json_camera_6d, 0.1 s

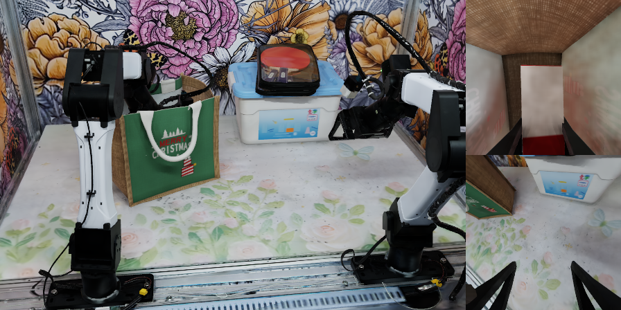R 267 -48 1169, -50 35 79, 83 -7 55, 81. L -174 -25 1258, 32 72 62, 49 43 -76, 41. Camera 717, 0 -86 -50
{"right": {"position": [0.267, -0.048, 1.169], "rotation": [-0.251, -0.933, 0.259, 0.830, -0.069, 0.554], "gripper": 0.081}, "left": {"position": [-0.174, -0.025, 1.258], "rotation": [0.814, -0.540, 0.216, 0.488, 0.433, -0.758], "gripper": 0.041}}

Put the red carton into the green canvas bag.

{"right": {"position": [0.267, -0.048, 1.169], "rotation": [-0.251, -0.933, 0.258, 0.829, -0.070, 0.554], "gripper": 0.081}, "left": {"position": [-0.172, -0.029, 1.268], "rotation": [0.806, -0.580, 0.123, 0.464, 0.488, -0.739], "gripper": 0.039}}
